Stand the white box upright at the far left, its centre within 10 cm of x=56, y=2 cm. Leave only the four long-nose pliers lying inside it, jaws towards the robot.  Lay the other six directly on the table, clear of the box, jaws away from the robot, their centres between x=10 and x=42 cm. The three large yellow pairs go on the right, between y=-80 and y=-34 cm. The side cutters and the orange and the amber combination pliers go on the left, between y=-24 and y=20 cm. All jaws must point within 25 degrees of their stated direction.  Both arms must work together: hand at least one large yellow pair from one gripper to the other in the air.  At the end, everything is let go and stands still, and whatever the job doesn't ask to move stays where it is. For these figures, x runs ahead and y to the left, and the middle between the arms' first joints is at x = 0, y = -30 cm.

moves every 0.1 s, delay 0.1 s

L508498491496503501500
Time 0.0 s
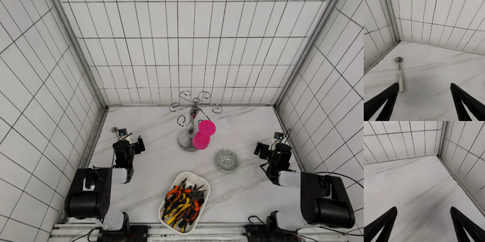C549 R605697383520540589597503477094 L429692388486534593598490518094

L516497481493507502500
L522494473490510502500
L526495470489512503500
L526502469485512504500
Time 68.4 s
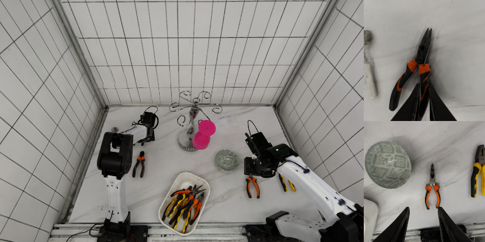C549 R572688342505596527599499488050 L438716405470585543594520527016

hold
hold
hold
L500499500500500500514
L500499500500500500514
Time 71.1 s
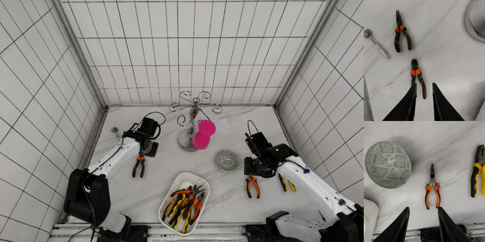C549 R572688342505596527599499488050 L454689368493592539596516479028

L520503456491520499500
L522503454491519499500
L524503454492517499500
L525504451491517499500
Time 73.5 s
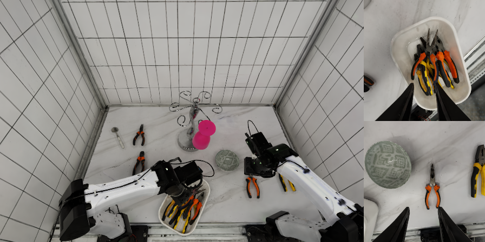C549 R572688342505596527599499488050 L496689317515598515564502423038

L505500487497503501500
L505500487497503501500
L502500490497502501500
L500499493497501501500
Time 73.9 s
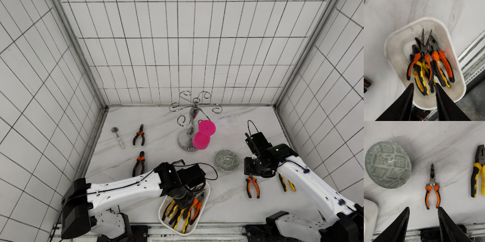C549 R572688342505596527599499488050 L498689315516598514563501422038

L498499494
L498500495
L498500495
L498500495
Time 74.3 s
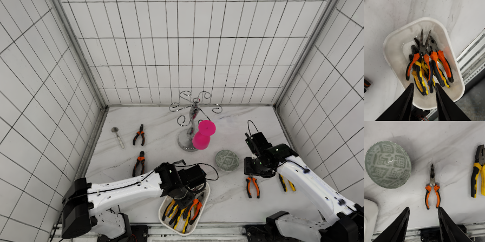C549 R572688342505596527599499488050 L498689315516598514563501422038

L498500495
L499500496
L499500498
hold
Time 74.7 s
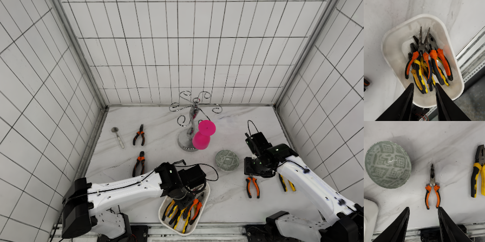C549 R572688342505596527599499488050 L498689314515598512562500422038

hold
hold
L509506510498504499500
L519513520496507499500
L521514522496508499500
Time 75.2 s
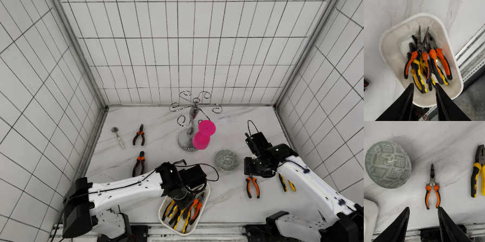C549 R572688342505596527599499488050 L499690314514599510561499421038

L525516525496511497500
L528515525496513496500
L526512524496512496500
L522518518497510496496
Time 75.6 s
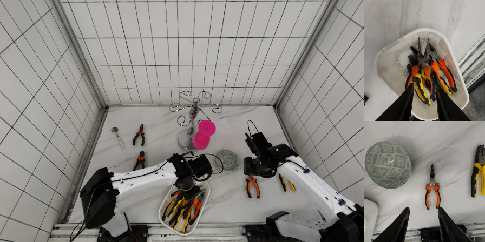C549 R572688342505596527599499488050 L505696322514599503556494417038

L516521511498508496500
L513522507499507497500
L510523505500505498500
L505522503500503498500
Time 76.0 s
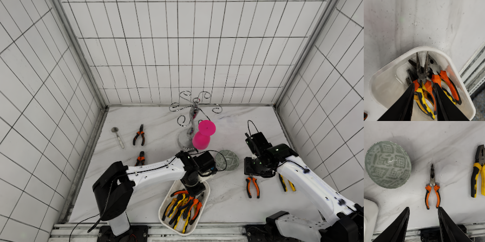C549 R572688342505596527599499488050 L510701325516599499550491414035

L502520502
L500517501
L501516501
L500516500
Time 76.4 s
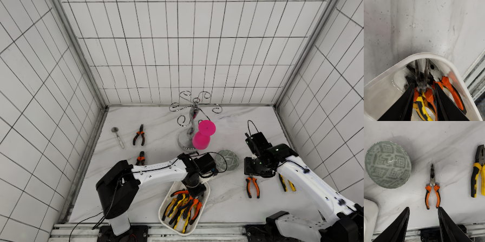C549 R572688342505596527599499488050 L512705326517598500550491414035

L499517500
L499517499
L499516499
L498513499
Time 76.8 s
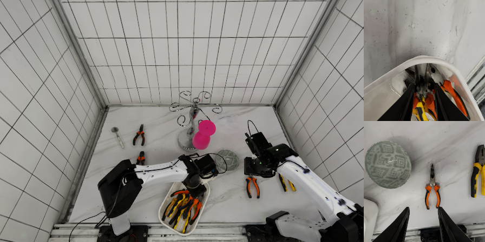C549 R572688342505596527599499488050 L512708326518598500550491414035

L498510499
L497509498
L497508498
L496509498
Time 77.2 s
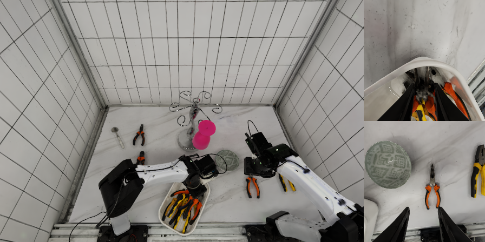C549 R572688342505596527599499488050 L513708327518598500549491414035

L496509498
L497507498
L498504500
hold
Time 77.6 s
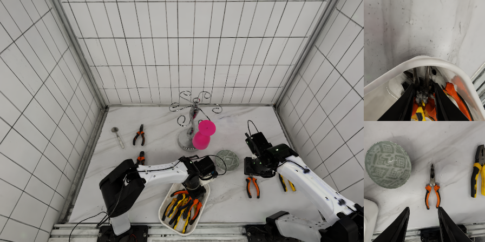C549 R572688342505596527599499488050 L512710326517599499549491413035

hold
hold
hold
hold
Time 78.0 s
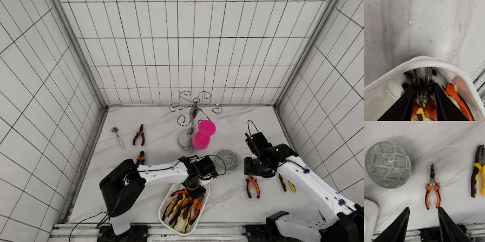C549 R572688342505596527599499488050 L512711326518598499548490413035

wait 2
L499500501
L499500502
L499500502500500501465
L499500501500500501465
L499500499500501501480
L499499499500501501482
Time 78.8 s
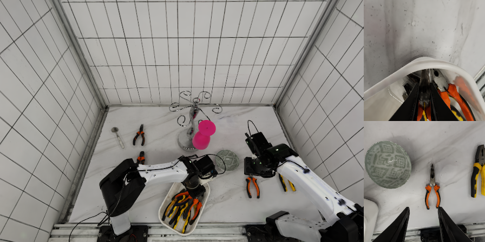C549 R572688342505596527599499488050 L512711327518598499549490413019

L499499499500500501482
L499499499500500501482
L498494499
L497488498
L495480497499500501490
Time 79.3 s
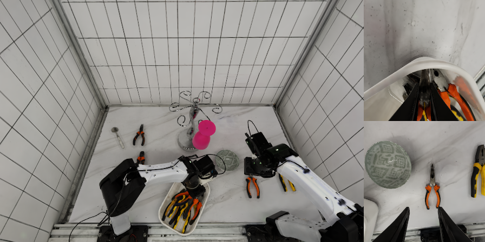C549 R572688342505596527599499488050 L512711327518598499548491413019

L493472496499501502490
L495452497
L498435499501503499490
L502443501502502497490
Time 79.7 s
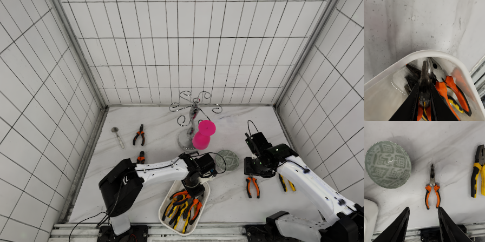C549 R572688342505596527599499488050 L510705326513599497548491413019

L500462499502502497490
L495484495
L495493495
L499492498
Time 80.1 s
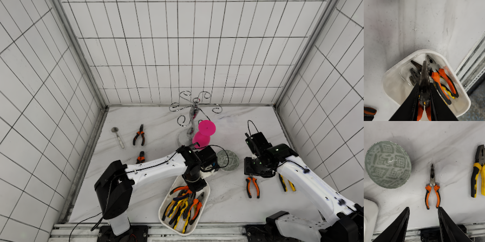C549 R572688342505596527599499488050 L511695327515599498547491412019

L501492499
L501492500
L502492500
L502494500
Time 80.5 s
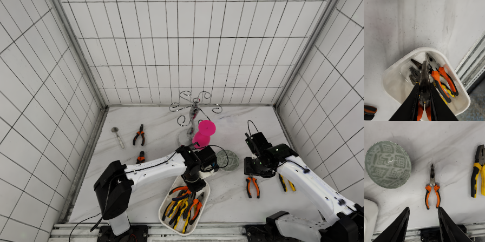C549 R572688342505596527599499488050 L510694326515599498547491412019

L502496500
hold
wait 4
L489499505501492500490
L477499510502484501490
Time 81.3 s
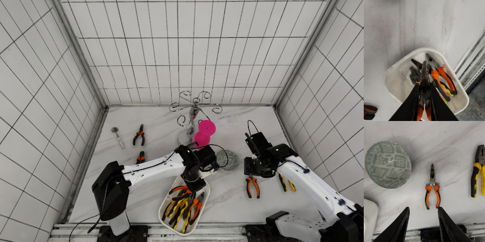C549 R572688342505596527599499488050 L510693327516599499547491412019

L465500513504478501490
L458503515504474503490
L458506517505472503490
L460508519505472503490
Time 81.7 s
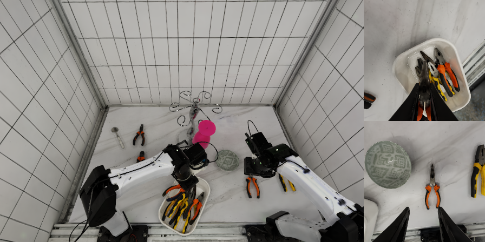C549 R572688342505596527599499488050 L501691329517599504562492422019

L461509521505471504490
L462509524506471504490
L464511529506472503490
L463513533506474503490
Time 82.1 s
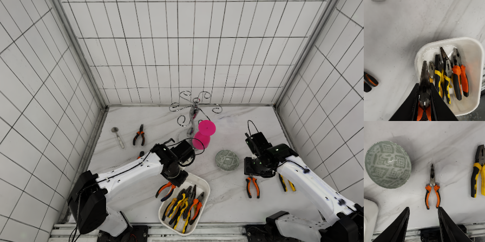C549 R572688342505596527599499488050 L489691334513599511580496440019

L471512527505480503490
L475513530505483503490
L476515533504485503490
L473518539504484503490
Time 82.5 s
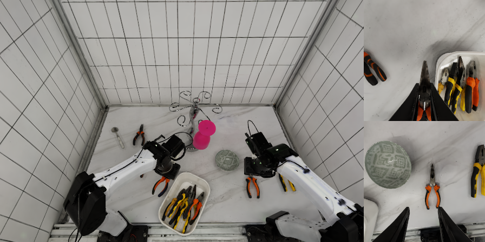C549 R572688342505596527599499488050 L481693342510598517590498457019

L473523542503484504490
L476524542503485504490
L479523543504485503490
L482526542505487503490
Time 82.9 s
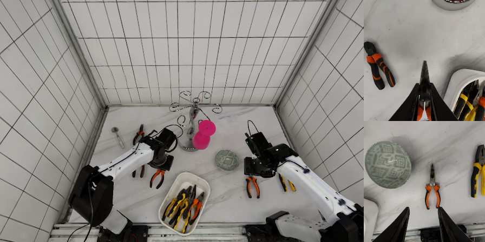C549 R572688342505596527599499488050 L472699354504598519597500474019

L485526539505489502490
L488527533505491502490
L491520524504494502490
L494520516504496502490
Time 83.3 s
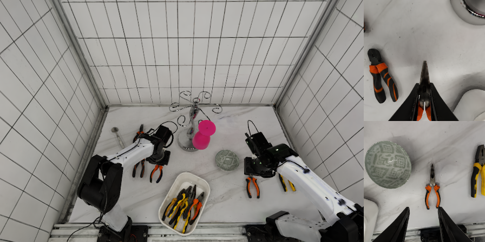C549 R572688342505596527599499488050 L469705362503598521598501482019

L495521510503497502490
L494525506501497503490
L492527503500497504490
L492526502500497504490
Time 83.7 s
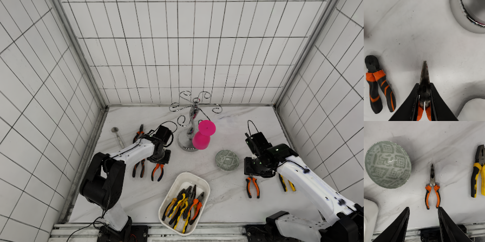C549 R572688342505596527599499488050 L469708365504597524598500483019

L492523502500497504490
L492522502500497504490
L492522501500497503490
L491522500499497503490
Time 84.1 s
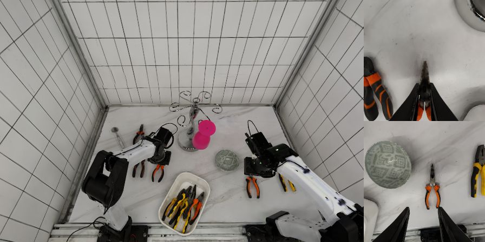C549 R572688342505596527599499488050 L469711366504597524598501483019

L491520499499497504490
L492517500499497504490
L492515500499498504490
L492514499499498504490
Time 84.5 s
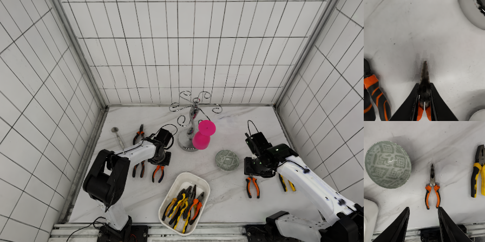C549 R572688342505596527599499488050 L469713366504597524599501483019

L492514499499498504490
L492513499499497504490
L492512498499498503490
L494507499
